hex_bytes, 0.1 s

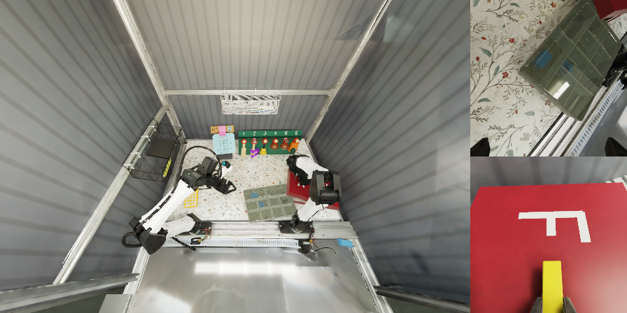R 481 775 378, 77 60 -23, -29 1 -96, 14. L -45 661 312, 65 75 12, 64 -46 -61, 88. Camera 897, -1 79 61, 100 2 0

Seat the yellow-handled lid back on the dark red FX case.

8018038077F97FE7FEFFF80285A8A884379884110A
